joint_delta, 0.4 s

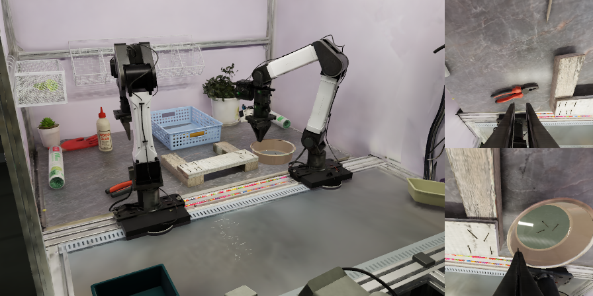R joints 34 79 53 -63 0 24, 182 -179 95, 0 2 -100, 16 -99 -2, 0. L joints -6 92 78 -75 0 -5, 281 274 147, -1 0 -100, -3 -100 0, 20. Camera -931 530 587, 83 -41 -38, -44 -90 0

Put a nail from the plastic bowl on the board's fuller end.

R649541539488505685499 L500500500500500500499
